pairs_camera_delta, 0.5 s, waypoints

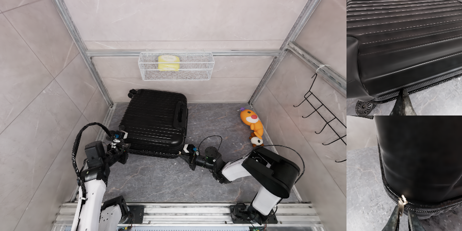R 46 219 746, -87 -13 48, 43 -68 59, 13. L -228 153 684, 35 -27 90, 91 32 -26, 0. Camera 802, 0 -64 -77

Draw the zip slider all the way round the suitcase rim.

R: position x=+6 y=-17 z=+11 rotation rx=+0.5 ry=-10.7 rz=-10.6 grip=+1 | L: position x=+0 y=+4 z=+0 rotation rx=-0.3 ry=+0.1 rz=-0.1
